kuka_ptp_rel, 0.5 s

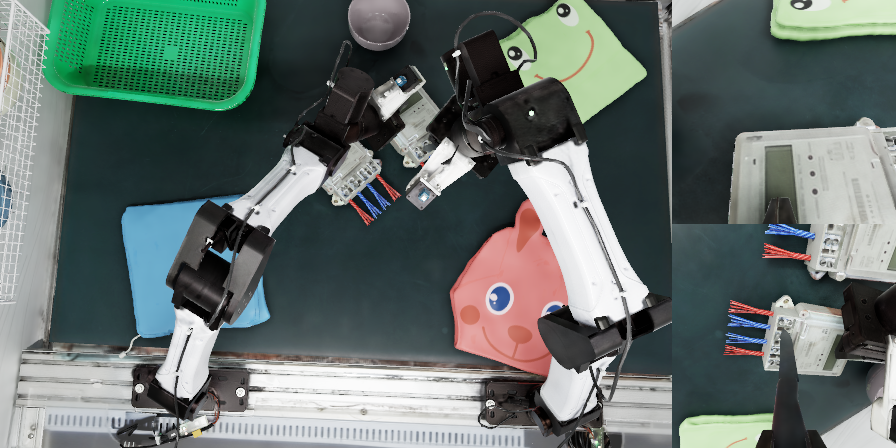R joints 26 124 134 -87 -1 -116, 402 -98 213, 18 11 -98, 58 79 20, 18. L joints -29 135 94 4 21 16, 511 -40 64, 48 -67 -57, -82 -58 -1, 0. Camera 175 59 940, 13 1 -99, 4 -100 0

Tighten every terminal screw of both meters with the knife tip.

R: PTP_REL {A1 0.06, A2 0.07, A3 0.11, A4 0.01, A5 0.02, A6 0.16}
R: GRIP(0.0)
L: PTP_REL {A1 0.10, A2 0.09, A3 0.20, A4 -0.22, A5 0.38, A6 0.32}
